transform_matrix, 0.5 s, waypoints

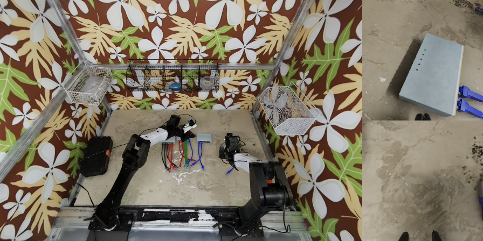R 377 -289 43, 57 -5 -82, -10 -99 -1, 24. L 498 -96 35, 14 -85 -51, -96 -25 16, 0. Camera -97 -48 886, 65 4 -76, 4 -100 -2
right matrix: 0.813 -0.100 0.573 0.377 -0.085 -0.995 -0.053 -0.289 0.575 -0.006 -0.818 0.043; gripper: 0.024
left matrix: 0.260 -0.956 0.138 0.498 -0.470 -0.251 -0.846 -0.096 0.843 0.155 -0.514 0.035; gripper: 0.000

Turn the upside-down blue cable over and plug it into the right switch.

right matrix: 0.780 -0.106 0.616 0.366 -0.084 -0.994 -0.065 -0.344 0.620 -0.001 -0.785 0.057; gripper: 0.025
left matrix: 0.272 -0.944 0.185 0.502 -0.446 -0.294 -0.845 -0.104 0.853 0.147 -0.501 0.064
